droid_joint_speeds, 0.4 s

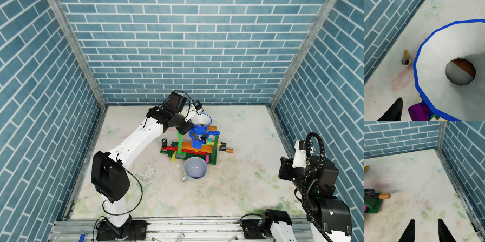R joints -8 28 54 -57 3 2, 186 -341 291, 83 -17 -52, -20 -98 0, 30. L joints -33 103 100 -45 4 25, 403 28 253, 52 -42 -75, -79 -56 -24, 63. Camera -126 62 903, 64 -1 -77, -1 -100 1

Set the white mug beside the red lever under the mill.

[0.00, 0.00, 0.00, 0.00, 0.00, 0.00, 0.69, 0.06, 0.14, 0.05, 0.19, 0.05, 0.05, 0.34]
